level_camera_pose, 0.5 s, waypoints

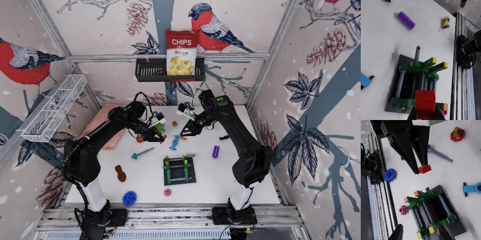R 10 601 429, -73 68 -8, 31 43 85, 32. L -102 667 435, 78 60 -16, 21 -50 -84, 17. Camera 881, -1 77 64, 100 1 0
R502650357427568492531543585032 L475667359578560484521450416017

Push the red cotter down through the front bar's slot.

R495649360416554491510532594032 L482656359588541477490468406000
